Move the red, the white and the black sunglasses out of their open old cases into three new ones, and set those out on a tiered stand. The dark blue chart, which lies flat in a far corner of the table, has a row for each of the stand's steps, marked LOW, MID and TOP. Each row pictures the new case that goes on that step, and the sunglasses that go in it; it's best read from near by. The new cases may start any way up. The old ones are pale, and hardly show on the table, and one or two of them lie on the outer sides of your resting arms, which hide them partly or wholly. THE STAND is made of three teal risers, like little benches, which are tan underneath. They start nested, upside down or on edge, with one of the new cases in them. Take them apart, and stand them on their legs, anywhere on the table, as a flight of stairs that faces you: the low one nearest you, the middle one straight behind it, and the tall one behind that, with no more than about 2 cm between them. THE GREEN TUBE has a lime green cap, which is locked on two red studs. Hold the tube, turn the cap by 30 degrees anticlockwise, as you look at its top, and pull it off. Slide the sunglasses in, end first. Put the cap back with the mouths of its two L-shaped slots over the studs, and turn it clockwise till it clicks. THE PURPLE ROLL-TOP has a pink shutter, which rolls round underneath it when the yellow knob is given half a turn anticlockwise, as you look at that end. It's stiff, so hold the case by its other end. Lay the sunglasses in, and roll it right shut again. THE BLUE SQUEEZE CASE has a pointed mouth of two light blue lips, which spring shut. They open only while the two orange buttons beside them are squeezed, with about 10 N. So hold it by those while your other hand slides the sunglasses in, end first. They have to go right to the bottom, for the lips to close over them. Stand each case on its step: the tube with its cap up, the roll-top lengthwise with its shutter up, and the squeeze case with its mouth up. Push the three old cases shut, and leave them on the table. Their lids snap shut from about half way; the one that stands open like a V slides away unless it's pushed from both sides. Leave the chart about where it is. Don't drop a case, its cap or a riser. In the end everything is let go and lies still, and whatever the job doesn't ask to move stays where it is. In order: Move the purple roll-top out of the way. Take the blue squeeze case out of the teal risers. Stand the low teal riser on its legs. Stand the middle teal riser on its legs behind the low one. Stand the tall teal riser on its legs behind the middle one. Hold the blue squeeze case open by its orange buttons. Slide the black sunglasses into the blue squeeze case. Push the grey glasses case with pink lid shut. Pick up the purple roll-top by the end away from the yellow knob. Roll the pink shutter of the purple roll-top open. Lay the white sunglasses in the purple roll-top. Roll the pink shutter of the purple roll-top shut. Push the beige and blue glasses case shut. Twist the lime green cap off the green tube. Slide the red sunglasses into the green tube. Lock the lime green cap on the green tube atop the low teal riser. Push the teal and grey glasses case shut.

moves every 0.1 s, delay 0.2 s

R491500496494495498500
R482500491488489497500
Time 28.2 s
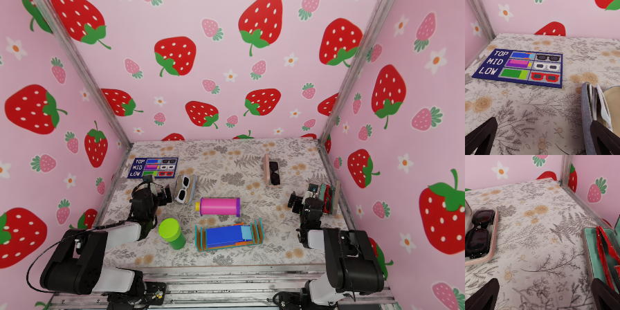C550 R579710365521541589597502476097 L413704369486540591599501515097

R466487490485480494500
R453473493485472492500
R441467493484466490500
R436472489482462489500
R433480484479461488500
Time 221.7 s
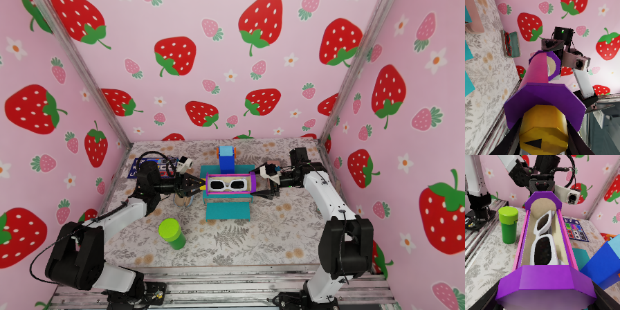C550 R516664350403524500495479598080 L475664347600503506504402481040

L500500500500500500461
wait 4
L500500500510500500490
L500500500521500501490
L500500500536501501490
L500500500546501501490
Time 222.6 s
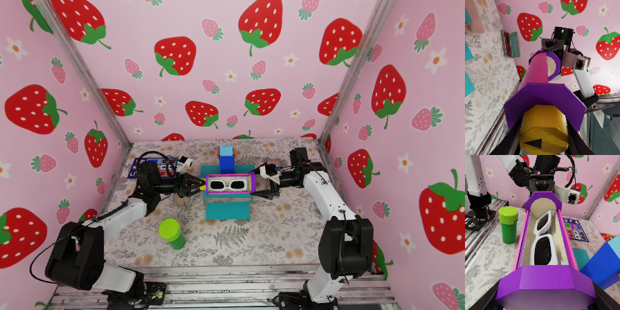C550 R516664350403524500495479598080 L475664347600503506505403477040

L500500500557501502490
L500500500565502502490
L500500500571502502490
L500500500574502502490
L500500500575502502490
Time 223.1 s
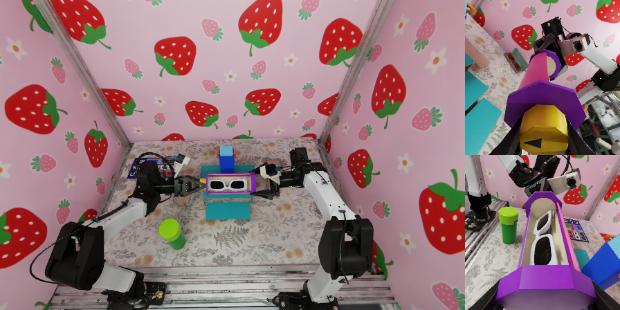C550 R516664350403523500495479598080 L475664347600503506507443418040

L500500500576502502490
L500500499577502502490
L500500499577502502490
R500501502 L500500499577502502490
R500501502 L500500499577502502490
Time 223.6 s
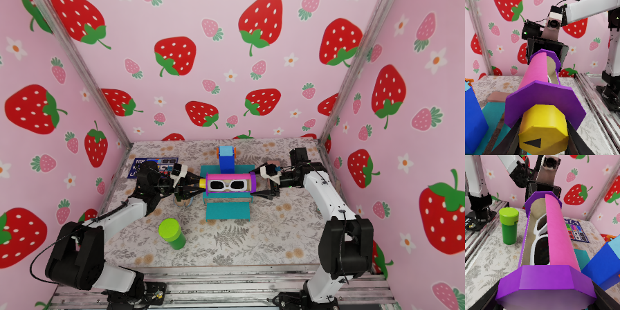C550 R516664350403523500495479598080 L474664348600503506505527404040

R501501502 L500500499577502502490
R501501502 L500500499577502502490
R500501502 L501500499576502502490
R500501502 L501500499575502502490
L501500499565502502490
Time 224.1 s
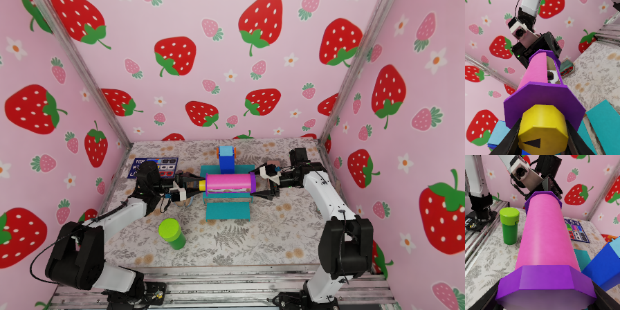C550 R515664350403523500495479598080 L474664348600503505499592461040

L501500498556502502490
L501500499541501501490
L501500498528501501490
L501501498517501501490
L501501497509501501490
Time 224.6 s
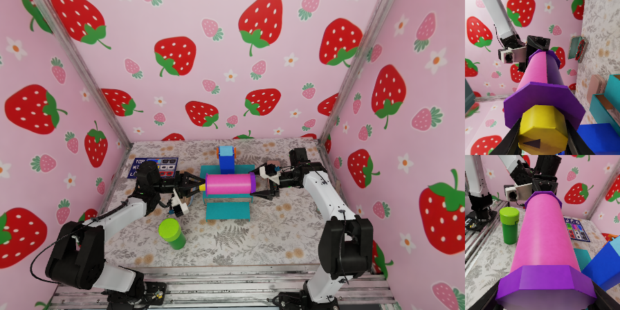C550 R515664350403524500495480598080 L474664349600503506496599514040

L501501496505501500490
L501501495503502500490
L501501495502502500490
L501501495502502500490
L501501495
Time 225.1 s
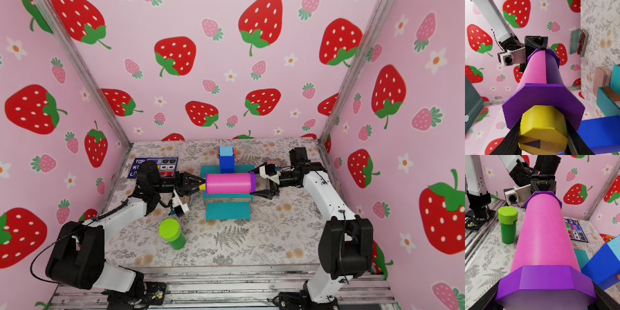C550 R515664351403524500495478597080 L474663350600503508495598520040

L501502495
L501501495
L501501495
L501501495
L501501495
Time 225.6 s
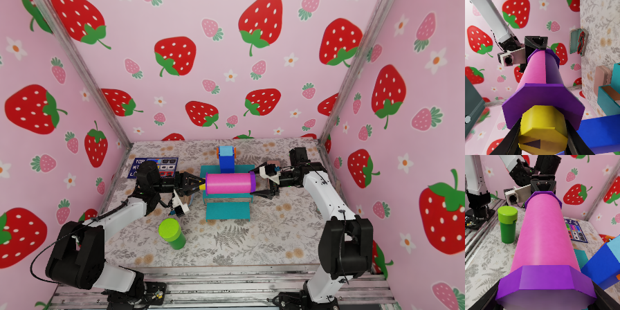C550 R515664351403524500495477597080 L474663350600503508495597522040

L501501496
L501501496
L501500497
L501500497
L500500497
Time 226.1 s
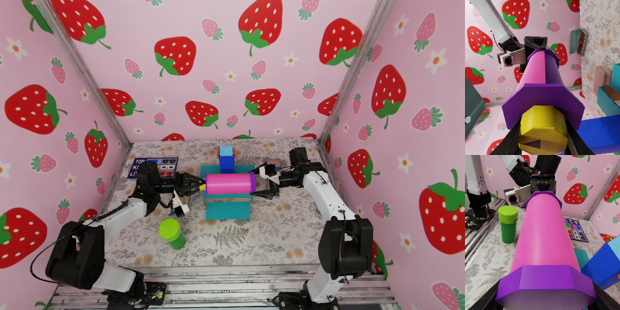C550 R515665350403524500495478597080 L474664349600503507495597522040

L500500497
L500500497
L500500497
L500500497
L500500498
L501499498
L501500498
L501500498
L500500498500501500537
L500499498500501500537
L500500499500501500531
R499497500503499502490 L496500511497495501500
R499497499504499502490 L496501515496493501500
R499497499504499502490 L497501515496492501500
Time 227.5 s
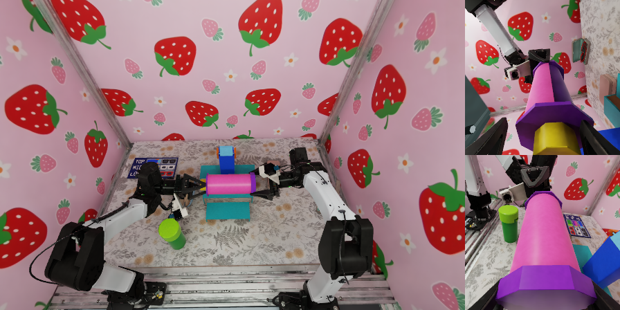C550 R516665350403526501496483598080 L476663345600503499498597526075

R499497499504499502490 L498500514497493501500
R499498498503499502490 L498500512497494501500
R499498497502499502490 L498499509498496500500
R504502483499498501490 L491499504499499500500
R508504468497497499490 L485500499
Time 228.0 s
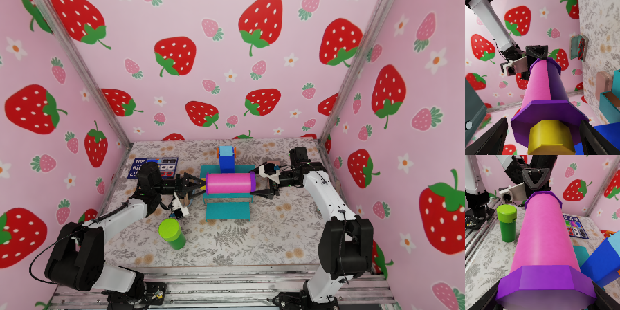C550 R516666351403526501496480598080 L475664347600504505495597523075

R511505458493497496490 L478499498
R513505453489498494490 L476497495502502500500
R511505462487498492490 L477493493500501498500
R509509471485498489490 L478490492497499497500
R507511487486499490490 L482493494489493495500
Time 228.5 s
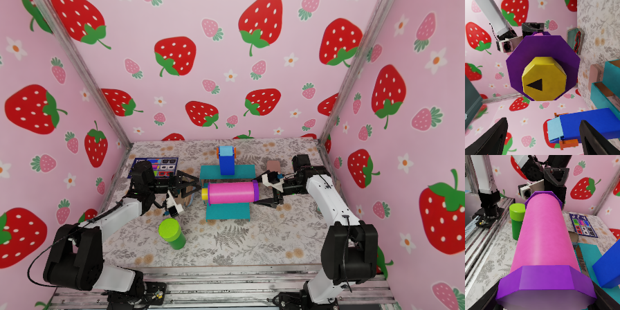C550 R519667340404528497493485599080 L466664350599504510494598519075

R506511500488499491490 L485499497481486494500
R504515520490501494490 L488500499478482493500
R503521534490502496490 L489497503480479493500
R501525541492503499490 L489497505481479494522
R499525545495503501490 L489502505479479494522
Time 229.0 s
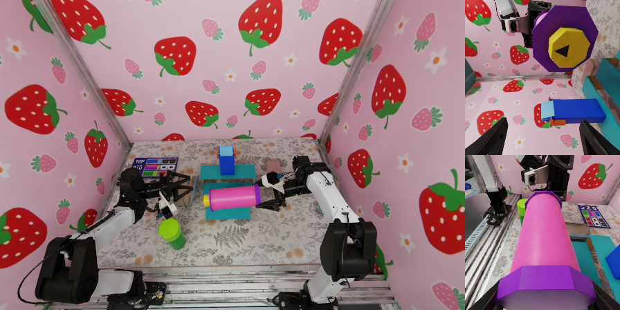C550 R519671344406533493491496600080 L460663350596501529500600497080

R497524544497504502490 L490507506478479494512
R495523544499504504490 L490512505476479494500
R491522541500503505490 L491513505475478494500
R489521539500503505490 L491514504475478494500
R485521535500502505490 L491515504475478495500
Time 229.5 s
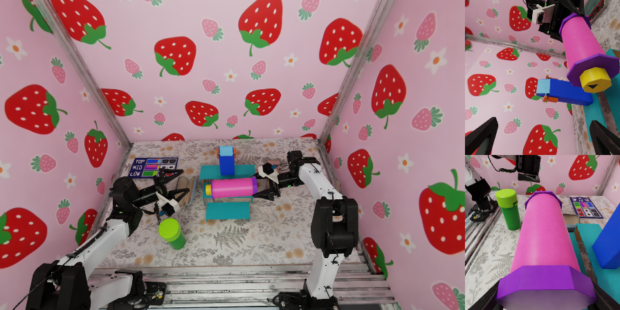C550 R518682360405532497496498600080 L455662351584504553511596475096

R481520530500501505490 L490517504475478495500
R479520523499500504490 L490518504475479495500
R479521518498500503490 L490517503476479495500
R486515511497500503490 L490514503478479495500
R491510506497500502490 L490510503479479495500
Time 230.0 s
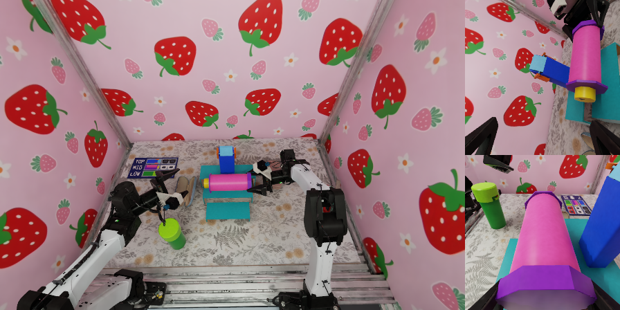C550 R512691369404529499498497600080 L452666352569517571527584453096

R495507502496500502490 L490505504481478495500
R496506500496499502490 L489504504481478494500
R496506499496499502490 L489505503480477494500
R497506498496499501490 L488507502480476494500
R497505499497499501490 L488507501479475494500
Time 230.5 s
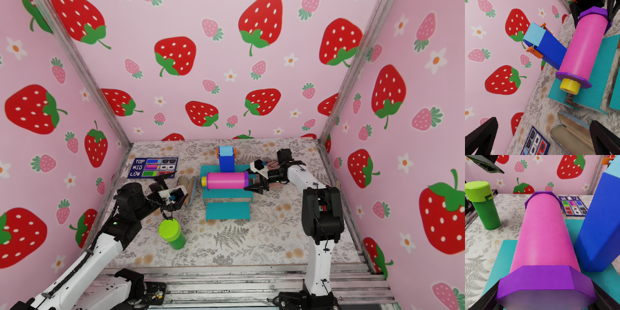C550 R511692370404528499498498600080 L449669352550533580546568443096

R497502499 L487509501477474493500
R498500499 L487512501475473493500
L487516500474472493500
L488519498472471492500
L489521497471470492500
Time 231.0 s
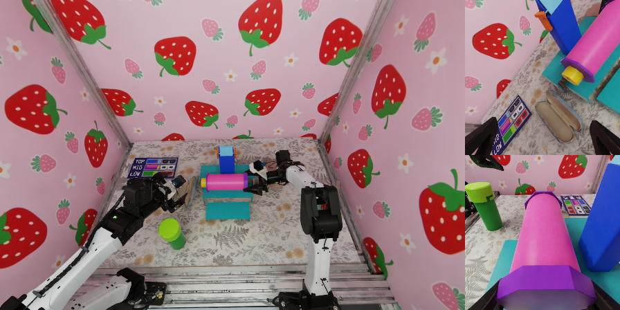C550 R510693370404527497497500600080 L446671352529554579569546444096

L490522496471469492500
L491524495471469492500
L491527495471469492500
L491529496471469492500
L494533499473470491500
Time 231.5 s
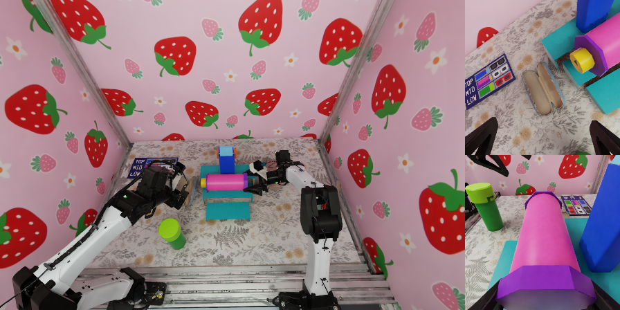C550 R510693370404527497497500600080 L444678353509578562591520463096

L497536502474471490500
L496546501475474491500
L497554499476477492500
L499557499482484493500
L502555502488489494500
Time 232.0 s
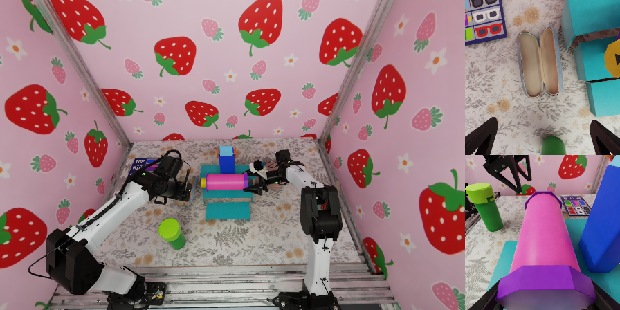C550 R510693370404527497497500600080 L442692354499592538599505491096

L502551498492494496500
L502547496494497498500
L503531497497500498500
L503518499
L504509501
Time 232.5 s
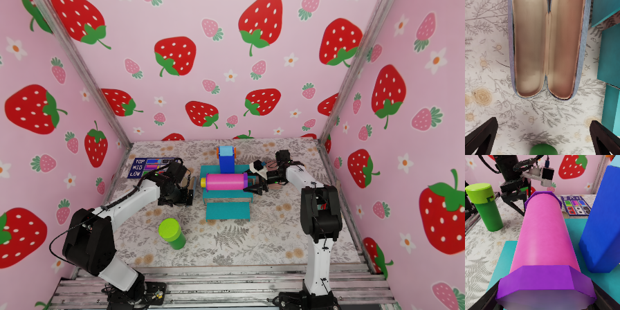C550 R510693370404527497497500600080 L440710353498597525600502502096

L503508500
L502508498
L501509496
L501508496
L501506497
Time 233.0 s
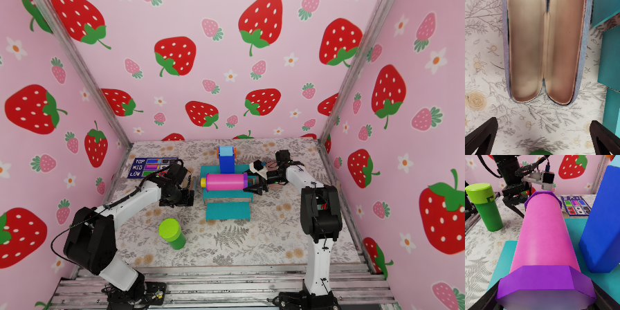C550 R510693370404527497497500600080 L441711354499596527600500502096

L501503500
hold
hold
hold
hold
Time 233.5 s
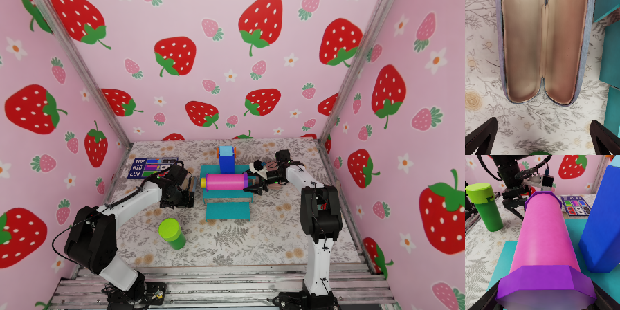C550 R510693370404527497497500600080 L441712353500597526600500502096

hold
R499507503501500501490
R498514505501500502490
R498514505
R499517503
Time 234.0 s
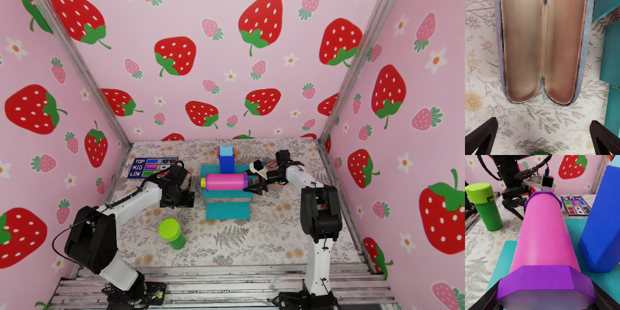C550 R510693371404527498497499600080 L441712353500597526600500501096

R499516500
R499513498
R499514497
R499515496
R499514496
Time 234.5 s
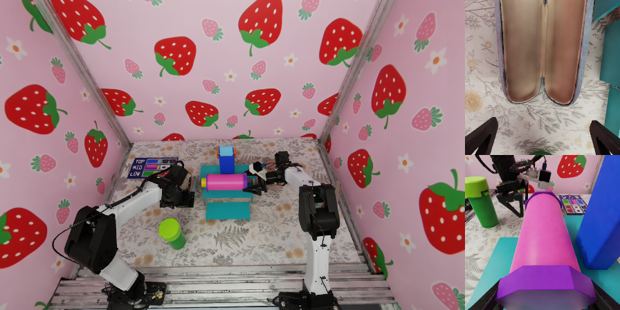C550 R510698372404526498497497600080 L441712353500597526600500501096

R500514496497500502490
R499514496497500502490
R499514496497499501490
R500515496497500501490
R500512496
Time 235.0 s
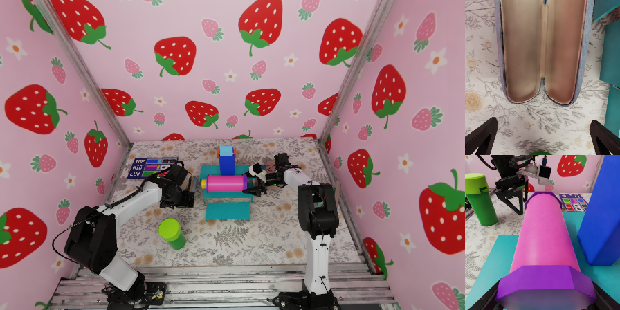C550 R510701372403526498497498600080 L441712353500597526600500501096

R500508496
R500506496
R500505496
R500504497
R500502498
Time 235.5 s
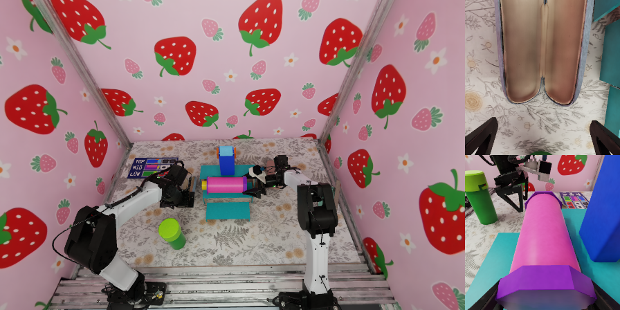C550 R510703371403525498497500600080 L441712353500597526600500501096

hold
hold
hold
hold
R500501500500500499490
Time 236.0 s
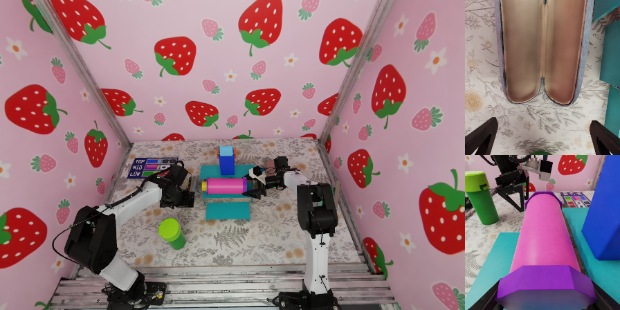C550 R510703371403525497497500600080 L441712353500597525600500501096

R500502500500500498490
R500502500500500498518
R500501500500500498518
R500501500500500498516
R501503501500500497500
R500503502501500497500
R500503502501500497500
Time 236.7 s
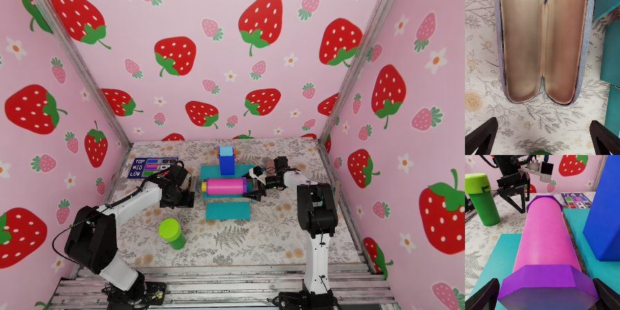C550 R510703371403524497497501600096 L441712353500597525600500501096

R501505502500501497500
R500506501499501497500
R502503500 L501508505501499500500
R504499499 L502517509502499499500
R505495499499500499500 L501524510502500500500
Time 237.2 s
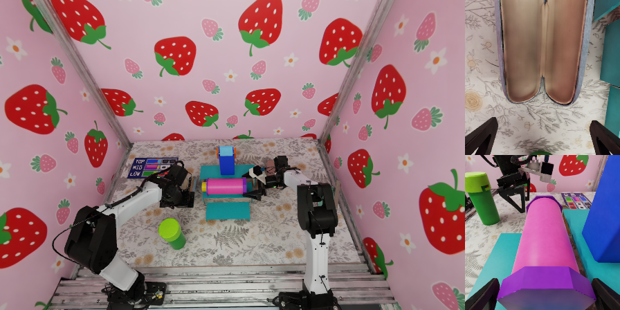C550 R510703371403526497497500600096 L441713353500597525600500501096

R507491500 L499528509501500500500
R507489500 L498522509
R508490499499500501500 L498515511501500500500
R510490499 L499509513
R511488500 L500505515
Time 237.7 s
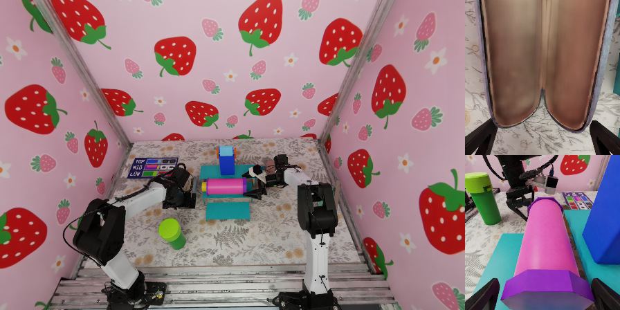C550 R511700371404526496495500600096 L441721356499597524600501502096

R511487499 L501502518
R510487497 L503499521
R513482499 L503498516
R516475502501501502500 L503498510
R514479502 L502498505501501499460
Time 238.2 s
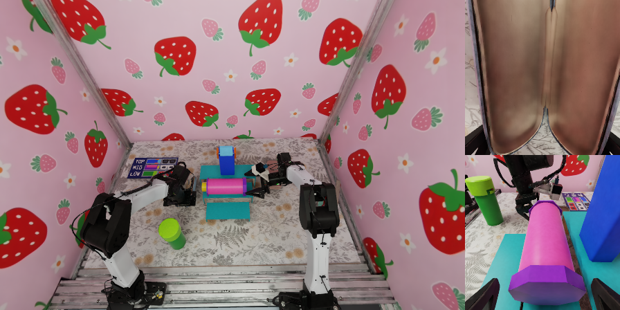C550 R513697371404527495495500600096 L440723361498597524600501502096

R509488499 L502498504501501499460
R504496496497500502500 L502499503501501499460
R502496497498500503500 L501501501500501500479
R502496498 L501501501500500500488
R502496499
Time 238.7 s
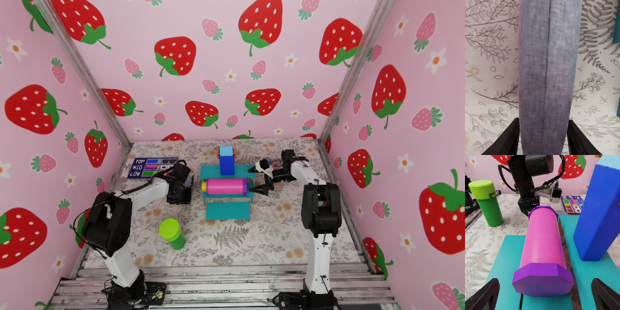C550 R516693372404527496496498600096 L441722362499597525600501502039

R502496499
R501497500
R501498500
hold
hold
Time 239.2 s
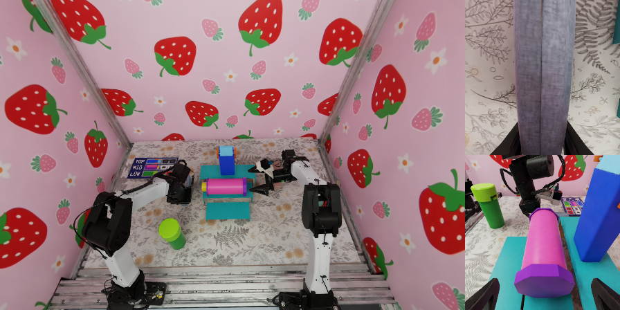C550 R517692371403525496496499600096 L441722362499597525600501502039

hold
L500501500500500500540
L500501500500500500540
L500500500500500499524
L500497500
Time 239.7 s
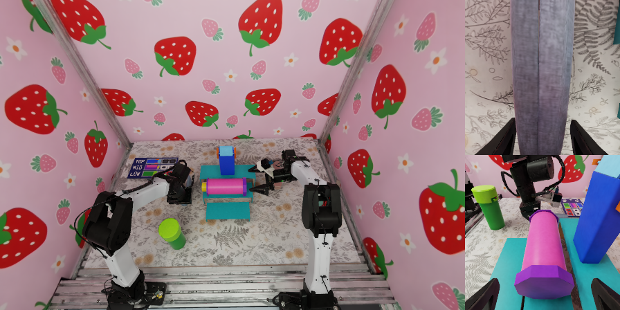C550 R517691371403524496496499600096 L441723362499597525600501502077

L500497500
L500497500
L500497500
L500497500
L499491496500500500500
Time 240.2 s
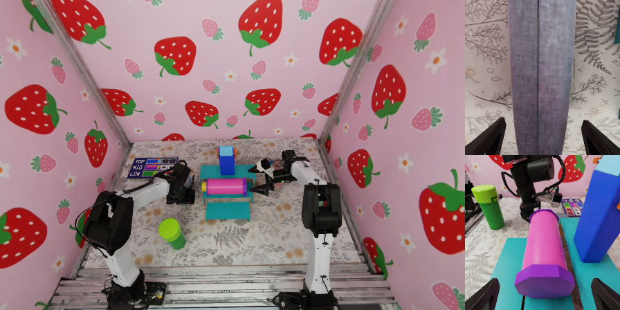C550 R517692371403524496496499600096 L441723362499597525600500502079

L498485492499500501500
L498478490
L499473490
L499467490499500501500
L499465489
L498462488498500501517
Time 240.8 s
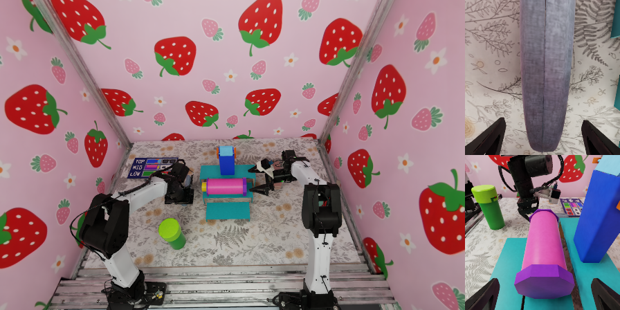C550 R517692371403524497496499600096 L440718360499597524600501502079

L498463486498500501517
L498465487498500501510
L499471487
L500476490
L501480492499500501500
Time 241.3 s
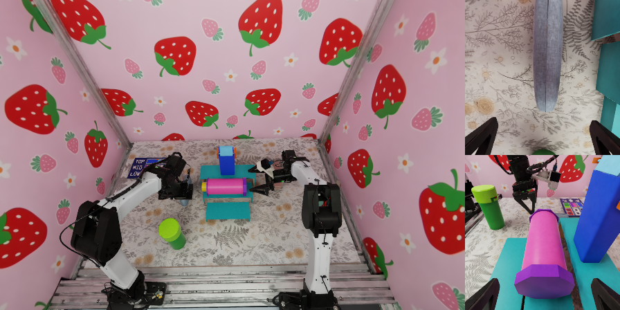C550 R517692371403524497496499600096 L439704359499597523600501502096

L502482494
L503484495501500500500
L503484497
L503483498503499500500
L503482499503499499500
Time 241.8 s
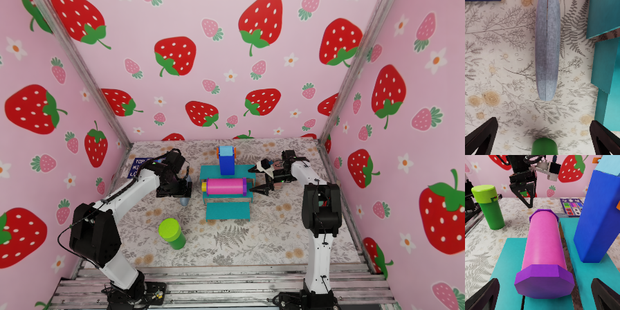C550 R517692371403524497496499600096 L440701358499597522600501501096

L503484498
L502487498
L502490498
L502491497
L502491498
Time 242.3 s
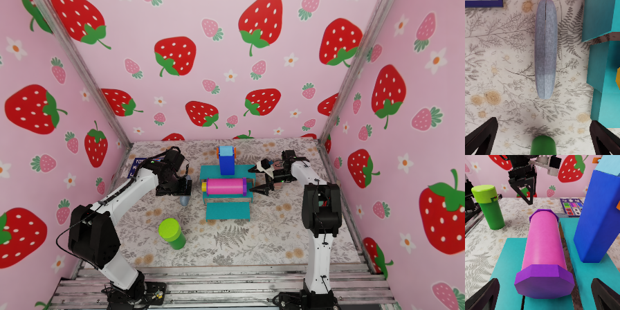C550 R517692371403524497496499600096 L440698358499597524600500502096

L501492498
L500495499
hold
hold
hold
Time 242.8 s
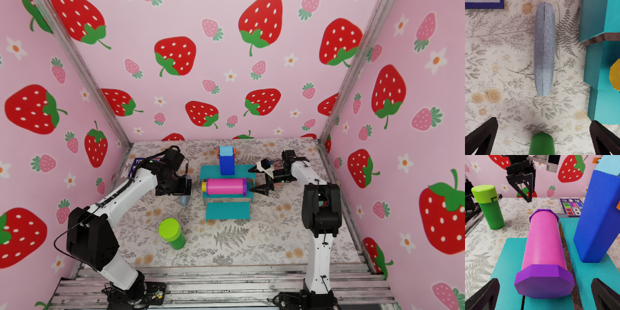C550 R517692371403524497496499600096 L441696358500597525600500502096

hold
R498489498498501498500 L494492498503502501500
R497479497497502497500 L488483495505504501500
R490467494497503494500 L475472489513509500500
R483458492499505492500 L464468483518513500500
R471457482499507487500 L450471475523514500500
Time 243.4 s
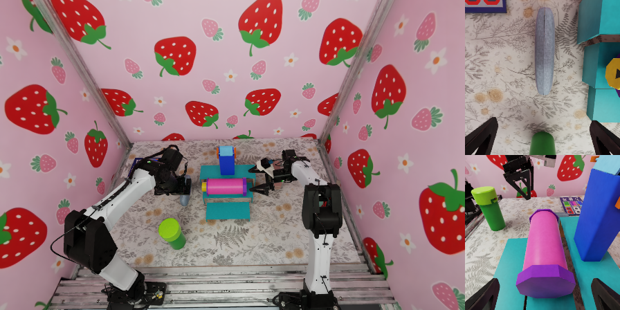C550 R517687370404527498499504600096 L437689355501594533600499499096

R460462475498509483500 L449473474526516499500
R450472467496512479500 L456484478523515499500
R447480465496515477500 L464491484520514499500
R444489463496516476500 L477504493514511499500
R444493466498518476500 L484514496509509499500
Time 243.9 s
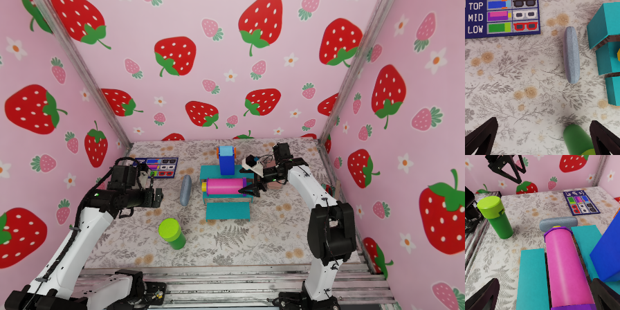C550 R499674353412548502506507600096 L414679342504581559600500493096

R445499466498518476500 L496513501505508499500
R447503465498519475500 L502507505504507499500
R447505465499518476500 L505502508504507499500
R446502466500517477500 L505502507503505499500
R446509471500516479500 L504503506502504499500
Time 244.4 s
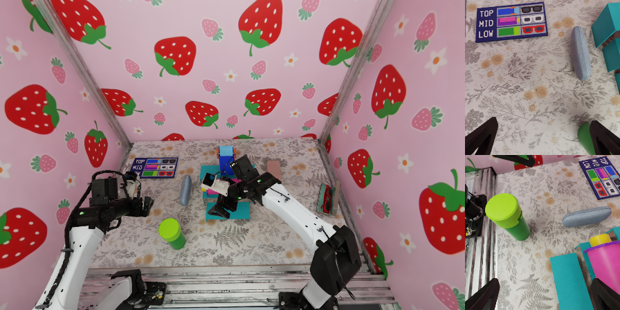C550 R473673330431572507517506598096 L411681340506578562599500489096

R447519473499515479500 L503504506502504499500
R452523480500512483500 L503504505502503499500
R455521485501510488500 L501504503
R465519493502508492500 L501502502
R472518498502506495500
